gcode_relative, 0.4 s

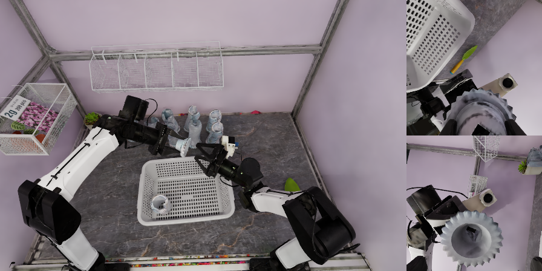R 319 -43 262, 51 85 16, 16 9 -98, 88. L 343 25 282, 9 -82 -57, 68 -36 64, 39. Camera -116 -50 876, 64 -1 -77, -3 -100 -1

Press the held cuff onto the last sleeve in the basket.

T1 G91 G1 X0.4 Y-0.5 Z0.1 A0.2 B0.0 C0.3 S88.8
T2 G91 G1 X0.0 Y0.0 Z0.0 A0.0 B0.0 C0.0 S0.0
